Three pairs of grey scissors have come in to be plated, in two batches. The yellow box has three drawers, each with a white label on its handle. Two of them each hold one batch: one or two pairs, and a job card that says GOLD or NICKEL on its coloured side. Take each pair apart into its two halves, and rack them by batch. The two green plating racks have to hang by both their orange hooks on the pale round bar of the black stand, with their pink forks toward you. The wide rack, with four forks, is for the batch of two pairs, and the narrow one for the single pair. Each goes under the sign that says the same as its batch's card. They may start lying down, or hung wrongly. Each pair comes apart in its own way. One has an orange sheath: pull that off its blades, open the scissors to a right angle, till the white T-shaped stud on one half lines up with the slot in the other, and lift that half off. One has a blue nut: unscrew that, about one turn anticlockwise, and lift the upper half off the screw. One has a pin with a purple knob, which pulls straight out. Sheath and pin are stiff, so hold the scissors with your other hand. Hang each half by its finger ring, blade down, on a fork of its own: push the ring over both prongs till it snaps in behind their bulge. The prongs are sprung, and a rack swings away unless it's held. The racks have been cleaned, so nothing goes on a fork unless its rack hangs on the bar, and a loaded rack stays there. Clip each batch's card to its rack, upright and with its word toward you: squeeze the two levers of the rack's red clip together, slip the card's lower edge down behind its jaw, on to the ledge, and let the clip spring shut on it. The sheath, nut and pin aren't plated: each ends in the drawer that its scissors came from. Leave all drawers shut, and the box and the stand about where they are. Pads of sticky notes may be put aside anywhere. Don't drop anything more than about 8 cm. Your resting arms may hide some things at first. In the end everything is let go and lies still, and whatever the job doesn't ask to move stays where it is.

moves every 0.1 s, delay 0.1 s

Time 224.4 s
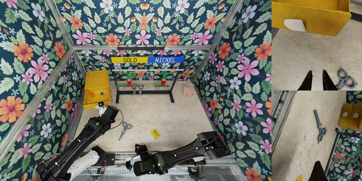C550 R502693295454556569467417545000 L451672336478572565595499532016

L481494515505509502500
L485492514506510501500
L495494514505511500500
L499495515504511500500
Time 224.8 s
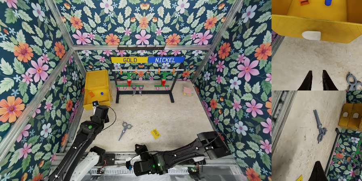C550 R502693295454556569467417545000 L441670337477570568595501531016

L501495515504510500500
L500494515505508500500
L501495514505508499500
L501495514506507499500
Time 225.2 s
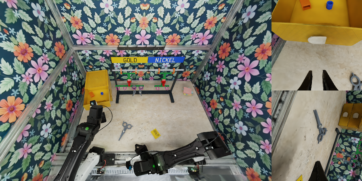C550 R502693295454556569467417545000 L438669338479569569596502527016

L500495514506506499500
L500494514506506499500
L501493514506506499500
L503494514506506499500
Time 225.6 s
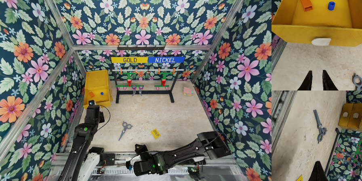C550 R502693295454556569467417545000 L436669338480569570597502526016

L506495514505506499500
L506495514505505499500
L506495513505504499500
L505496513505503498500
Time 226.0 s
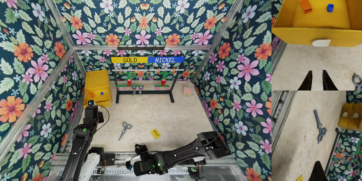C550 R502693295454556569467417545000 L435668338481568571597502524016

L505495513505503498500
L504496512505503499500
L503497510504502499500
L502497506503501500500
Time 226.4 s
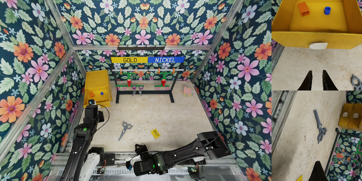C550 R502693295454556569467417545000 L436668340484566573598501521016

L501497504
L500498501
hold
hold
